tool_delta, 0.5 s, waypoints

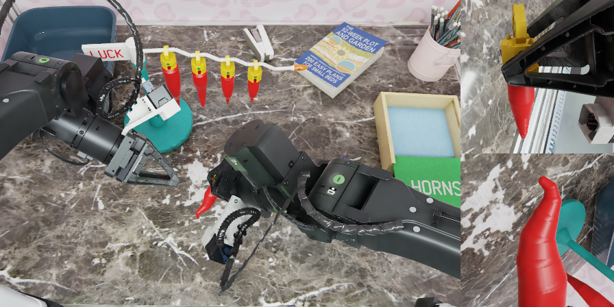R -15 550 234, -52 74 42, -76 -63 17, 26. L -93 516 225, 83 47 -30, 25 -79 -56, 35. Camera 716, 0 89 46, 100 0 0

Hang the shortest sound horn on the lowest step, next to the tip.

R492513484491497499474 L510504505499498504499
